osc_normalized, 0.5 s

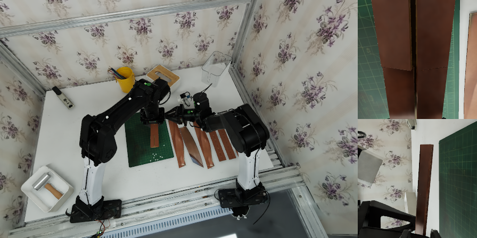R 372 -11 113, 18 95 -24, 1 -24 -97, 15. L 336 50 103, -4 3 -100, -1 -100 -3, 35. Camera -96 -36 877, 50 -3 -86, -9 -100 -1

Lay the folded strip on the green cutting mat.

[0.257, 0.007, -0.118, -0.438, 0.054, 0.185, 0.87, -0.129, 0.104, -0.373, -0.013, 0.014, -0.011, 0.30]
